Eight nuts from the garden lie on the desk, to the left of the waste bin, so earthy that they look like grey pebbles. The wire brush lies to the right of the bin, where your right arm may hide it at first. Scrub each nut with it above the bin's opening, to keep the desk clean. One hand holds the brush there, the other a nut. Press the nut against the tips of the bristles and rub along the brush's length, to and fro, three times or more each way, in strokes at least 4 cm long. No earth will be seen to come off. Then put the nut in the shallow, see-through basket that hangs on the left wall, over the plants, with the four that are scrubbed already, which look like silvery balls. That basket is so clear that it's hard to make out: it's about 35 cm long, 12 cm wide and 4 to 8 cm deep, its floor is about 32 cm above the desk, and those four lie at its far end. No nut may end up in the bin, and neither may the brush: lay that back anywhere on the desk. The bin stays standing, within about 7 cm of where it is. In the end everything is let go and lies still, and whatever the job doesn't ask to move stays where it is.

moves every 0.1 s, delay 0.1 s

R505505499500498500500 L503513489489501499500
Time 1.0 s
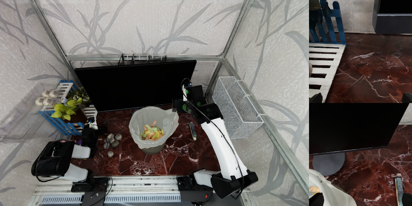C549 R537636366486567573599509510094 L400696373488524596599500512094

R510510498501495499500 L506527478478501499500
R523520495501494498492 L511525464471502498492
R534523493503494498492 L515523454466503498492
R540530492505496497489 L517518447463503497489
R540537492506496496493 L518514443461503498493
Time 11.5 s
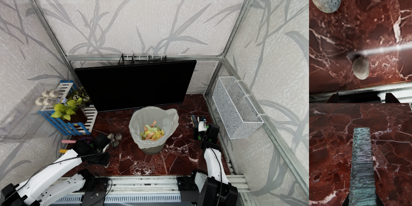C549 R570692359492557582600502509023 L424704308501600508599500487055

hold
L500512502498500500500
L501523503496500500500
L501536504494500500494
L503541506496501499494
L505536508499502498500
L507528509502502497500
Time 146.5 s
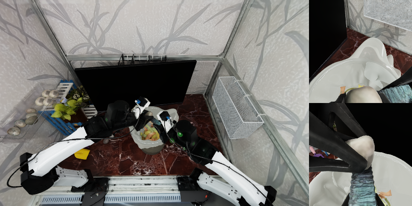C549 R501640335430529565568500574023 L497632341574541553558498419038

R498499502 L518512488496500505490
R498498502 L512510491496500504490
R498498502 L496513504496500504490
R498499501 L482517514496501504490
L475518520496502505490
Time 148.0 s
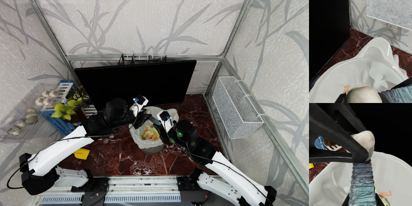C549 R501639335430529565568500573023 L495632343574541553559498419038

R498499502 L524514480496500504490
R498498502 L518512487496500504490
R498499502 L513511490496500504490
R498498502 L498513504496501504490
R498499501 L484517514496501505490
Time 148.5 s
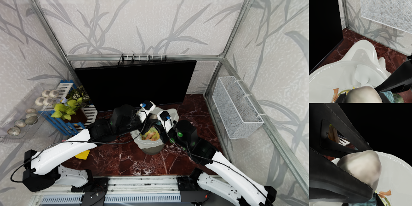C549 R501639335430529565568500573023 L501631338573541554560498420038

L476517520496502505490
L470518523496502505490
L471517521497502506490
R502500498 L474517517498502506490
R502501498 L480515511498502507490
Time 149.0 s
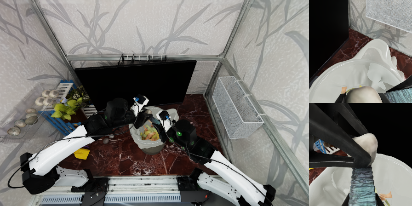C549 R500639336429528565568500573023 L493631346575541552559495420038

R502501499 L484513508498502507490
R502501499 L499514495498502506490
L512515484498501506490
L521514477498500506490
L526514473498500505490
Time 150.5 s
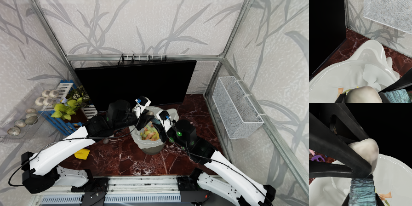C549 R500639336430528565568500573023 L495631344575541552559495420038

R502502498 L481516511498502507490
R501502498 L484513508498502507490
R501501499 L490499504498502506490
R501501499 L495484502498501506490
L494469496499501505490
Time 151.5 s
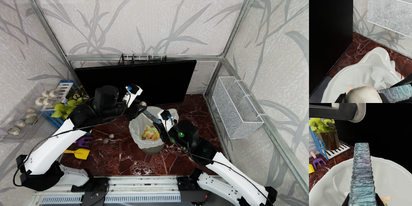C549 R500636335429524566568500574023 L487618347574543552559496419038

R500507500498500498490 L500505500500501503490
R500505500 L501503501
R501502500
hold
L500498501
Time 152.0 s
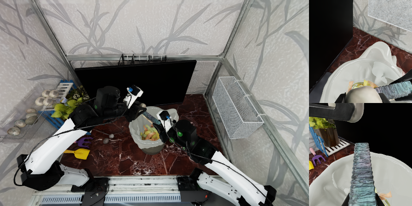C549 R500639336429528565568500574023 L487621347572547551559496419038

L500497500
L500496500
L500497500
hold
hold
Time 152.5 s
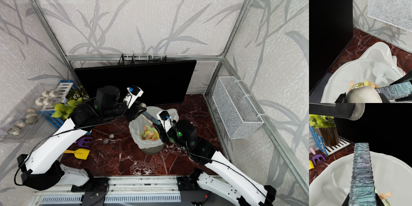C549 R500639336429528565568500574023 L487620347573546551558497419038

hold
L480501501499491501490
L460503502498483502490
L434502499497473503490
L415501496497467503490
R500499500 L406500495497464503490
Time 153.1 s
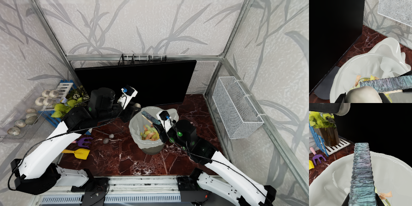C549 R500639336429528565568500574023 L473619346562548563572499430038

R499498500501500501490 L404504495496463503490
R499498500502500502490 L408509496494463503490
R500497501503500503490 L411512498493464503490
R500498501503500503490 L413513499493464503490
R499499501503500503490 L414510500493465502490
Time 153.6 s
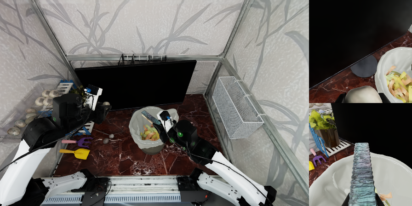C549 R500638335429526565567500574023 L438616345528549583595500469038

R498500501502500502490 L414506500495465501490
R499500501502500502490 L415502500496465500490
R499501502 L416500501497464499490
R500502501 L418500502498464499490
R499502501 L419501505498464499490
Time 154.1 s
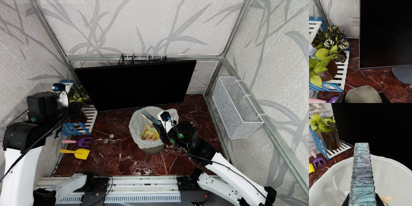C549 R500638335428524565567500574023 L404615346486551585599500516038

L419504508497463498490
L418506510497462497490
L417506510497461497490
L418508508497461496490
L419508506498461496490
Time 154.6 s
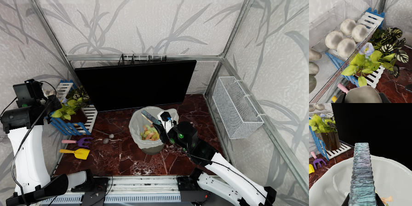C549 R500638335428523565567500574023 L370618351449558564579502561038

L430514505497467494490
L440523504494472491490
L461532503492482488490
L476538501491490486490
L489536497492494487490
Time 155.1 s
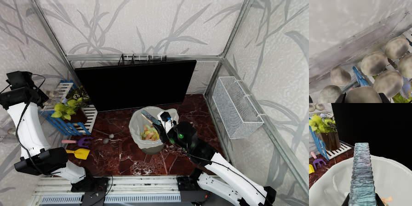C549 R500638336428523565567500574023 L344626357436566539554502584038

L493530496494496488490
L496518497497497492490
L498510496498497495490
L500505496499498497514
L500503496500498498511
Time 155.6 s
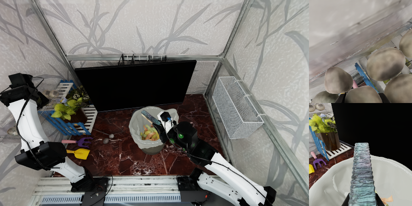C549 R500638336428523565567500574023 L341634357442574533552502586038

L500504496500498498510
L500504496500498498500
L500504496499498498500
L501504496
L501504497
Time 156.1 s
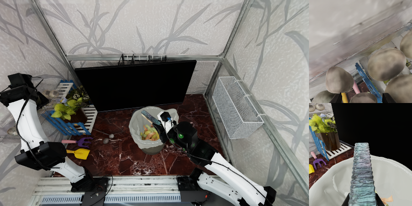C549 R500638336428523565567500574023 L341634357442575533551501586048

L500503498
L500502499
hold
L502489498502500505500
L503477497504499510500
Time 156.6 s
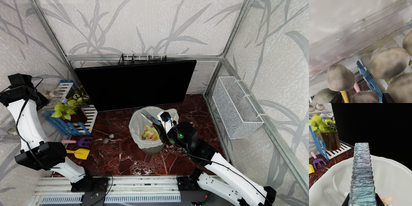C549 R500638336428523565567500574023 L342634356443575532550501586048

L517464493507505513500
L531452490511510516500
L555468483508523509500
L570488479503532503500
L575513479496538496500
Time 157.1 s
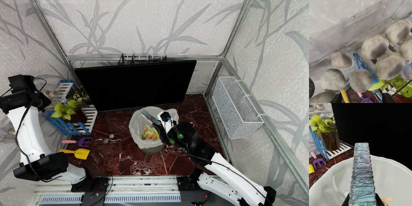C549 R500638336428523565567500574023 L353626351441568543560501580048

L575528484491541493500
L571542489487542493500
L569549492485543493500
L563555495485543495500
L558556498487542497500
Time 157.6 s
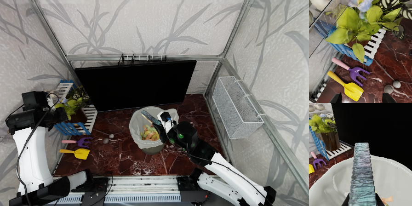C549 R500638336428523565567500574023 L383642342476581554592500540048

L551561503488541499505
L545561509490540500505
L539562515492538502500
L536563518493536503500
L533565519495533503500
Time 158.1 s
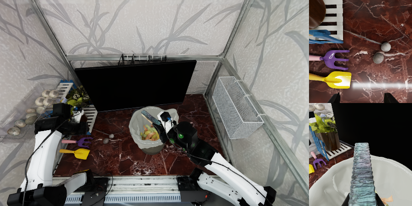C549 R500638336428523565567500574023 L399669340500592539600501499052

L530568520496530503500
L524564518498524503500
L520560517499520502500
L515548512500515502500
L512538507499512501500
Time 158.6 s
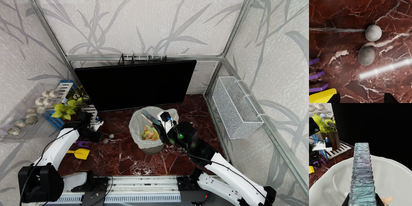C549 R500638336428523565567500574023 L409699341508597523595499469052

L508520507502508501500
L505507508503506500500
L504500507504505500500
L503499505503504500500
L503500504502504500500
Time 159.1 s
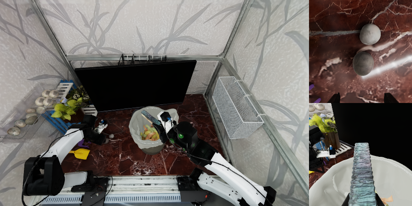C549 R500638336428523565567500574023 L410706342509597521593500464052

L504500502501504500500
L503500502501503500500
L503501501
hold
hold
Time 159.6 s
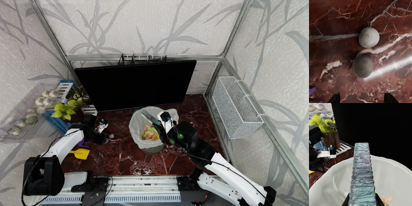C549 R500638336428523565567500574023 L411706343509597523592501462052

hold
hold
L502510504498500500500
L504520510497500501500
L505532512497500502500
L504538513498499502500
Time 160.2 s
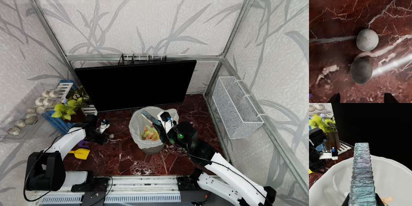C549 R500638336428523565567500574023 L413712344510598518591499459052

L501532511500497502500
L498525511502497502500
L497513511504497502500
L497506510503497502500
L497501508502497501500
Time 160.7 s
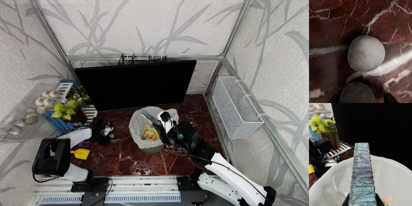C549 R500638336428523565567500574023 L414722346509598516591498458052

L497500505501497501500
L497499504501497501500
L497499503501497501500
L497499503500497501500
L497499502500497501500
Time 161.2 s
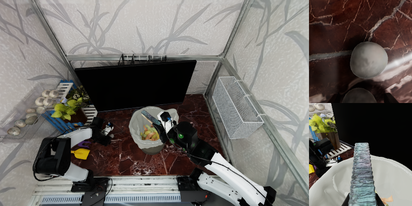C549 R500638336428523565567500574023 L414722347509598517591499459052

L497499502
L498498502
L499498502
L500498502
L500498502
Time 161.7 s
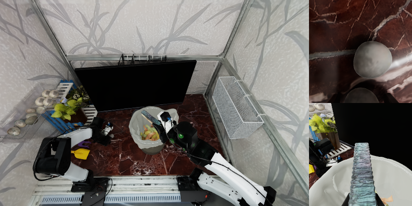C549 R500638336428523565567500574023 L413723347508598517592500461052

hold
hold
hold
hold
L500500499500500500460
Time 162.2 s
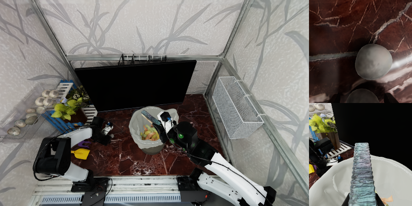C549 R500638336428523565567500574023 L413722348508598518592500461052

L500500498500500500460
L500500499500500500465
L500500499500500500467
L500500499500500500467
L500500499500500500467
